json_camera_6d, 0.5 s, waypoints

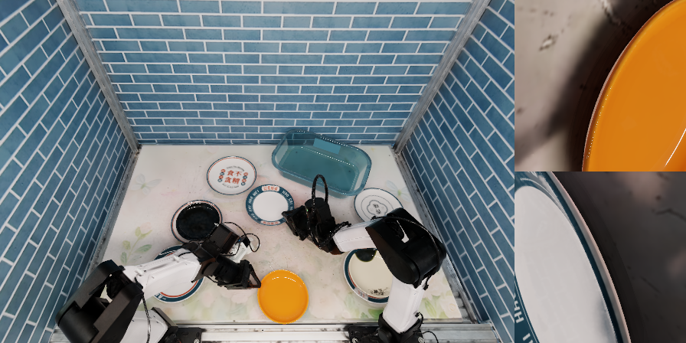R 105 163 985, -54 -9 84, 39 85 35, 26. L -12 332 815, 68 56 47, 71 -32 -63, 31. Camera 890, 1 -63 -77
{"right": {"position": [0.105, 0.163, 0.985], "rotation": [0.745, -0.515, 0.424, 0.392, 0.852, 0.347], "gripper": 0.026}, "left": {"position": [-0.012, 0.332, 0.815], "rotation": [0.199, -0.760, 0.619, 0.709, -0.324, -0.626], "gripper": 0.031}}

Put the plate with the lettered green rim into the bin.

{"right": {"position": [0.106, 0.164, 0.985], "rotation": [0.742, -0.512, 0.432, 0.392, 0.855, 0.340], "gripper": 0.000}, "left": {"position": [-0.012, 0.332, 0.816], "rotation": [0.203, -0.757, 0.620, 0.705, -0.327, -0.630], "gripper": 0.032}}
